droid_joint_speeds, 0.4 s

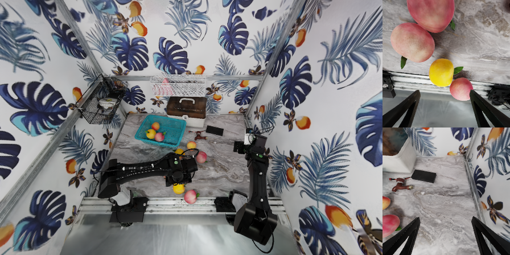R joints -21 57 48 -33 -13 -11, 299 -379 206, 75 -5 -66, -7 -100 -1, 93. L joints -72 98 79 -70 -1 -80, 101 9 121, 1 -1 -100, 15 -99 1, 91. Camera -126 -63 895, 63 1 -78, 0 -100 0

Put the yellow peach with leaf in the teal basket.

[0.00, 0.00, 0.00, 0.00, 0.00, 0.00, 0.00, 0.01, 0.01, 0.01, -0.01, 0.01, 0.01, 0.02]
